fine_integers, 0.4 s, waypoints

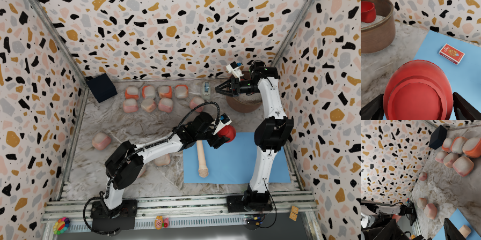R 449 -178 281, 9 97 -25, 42 -26 -87, 59. L 288 -195 172, 25 -82 -51, -93 -35 11, 80. Camera -89 21 978, 49 -3 -87, -4 -100 1
44898,-17797,28127,-18064,-3351,-3876,5893,28777,-19517,17161,19117,-12475,9968,8035

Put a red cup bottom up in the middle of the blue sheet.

42663,-23629,24997,-20397,-6898,-6114,5988,23566,-26528,9560,22695,-15338,6760,7562
